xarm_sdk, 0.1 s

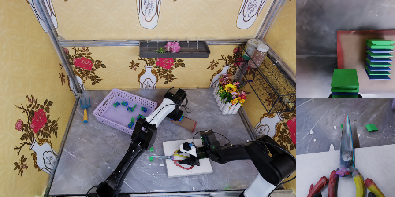R 220 -39 44, -2 87 -50, 100 1 -1, 50. L 476 -17 38, 22 -12 -97, -48 -88 0, 22. Camera -147 113 910, 67 3 -74, 4 -100 0
right.set_servo_cartesian([220.1, -39.5, 44.2, -178.7, -60.1, 89.7])
right.set_gripper_position(462)
left.set_servo_cartesian([475.6, -17.3, 38.4, -179.9, -14.2, -28.8])
left.set_gripper_position(199)

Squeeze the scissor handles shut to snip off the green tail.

right.set_servo_cartesian([220.0, -39.5, 44.2, -178.6, -60.1, 89.6])
right.set_gripper_position(470)
left.set_servo_cartesian([474.9, -17.2, 35.1, -180.1, -13.7, -28.5])
left.set_gripper_position(151)
